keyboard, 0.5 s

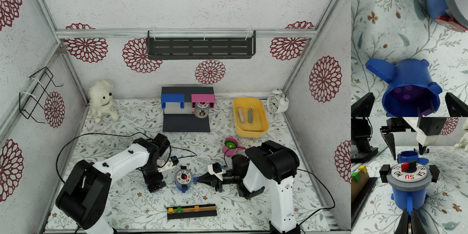R 103 857 365, -99 16 -2, -2 1 100, 7. L -95 835 360, 1 100 2, 44 1 -90, 94. Camera 897, 0 77 64, 100 0 0

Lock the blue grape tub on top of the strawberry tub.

R> x7 L> r1
